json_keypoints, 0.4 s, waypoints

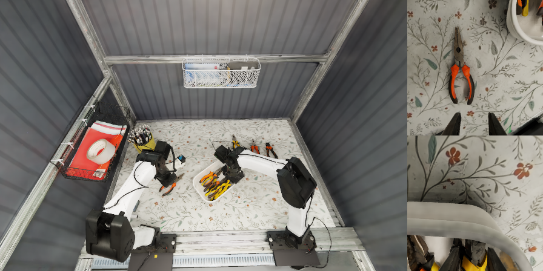R 282 -73 44, 6 -7 -100, -77 -64 0, 28. L 241 237 135, 12 -12 -99, -72 -70 0, 27. Camera -89 76 884, 62 -1 -78, -2 -100 -1
{"right": {"points": [274.9, -65.2, 163.8, 300.2, -58.1, 44.2, 263.5, -88.7, 44.2]}, "left": {"points": [226.8, 250.5, 253.1, 224.3, 220.2, 134.6, 258.0, 253.0, 134.9]}}

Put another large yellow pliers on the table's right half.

{"right": {"points": [277.3, -72.8, 137.7, 302.3, -66.0, 18.1, 265.1, -96.9, 18.4]}, "left": {"points": [227.5, 250.6, 253.1, 224.3, 219.9, 134.7, 258.6, 252.6, 134.8]}}
